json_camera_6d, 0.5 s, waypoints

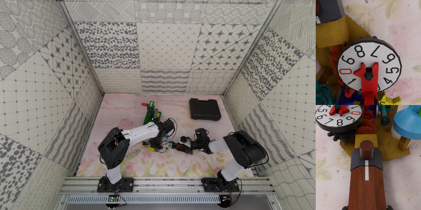R 145 290 885, -87 24 44, 11 -76 64, 32. L -5 265 833, -4 62 78, -27 75 -61, 7. Camera 888, 2 -64 -77
{"right": {"position": [0.145, 0.290, 0.885], "rotation": [-0.487, -0.605, -0.631, 0.115, -0.760, 0.640], "gripper": 0.032}, "left": {"position": [-0.005, 0.265, 0.833], "rotation": [0.963, 0.235, -0.134, -0.267, 0.745, -0.611], "gripper": 0.007}}

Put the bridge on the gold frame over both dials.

{"right": {"position": [0.145, 0.290, 0.885], "rotation": [-0.488, -0.604, -0.630, 0.117, -0.761, 0.638], "gripper": 0.000}, "left": {"position": [-0.006, 0.271, 0.829], "rotation": [0.995, 0.083, -0.048, -0.094, 0.767, -0.635], "gripper": 0.000}}
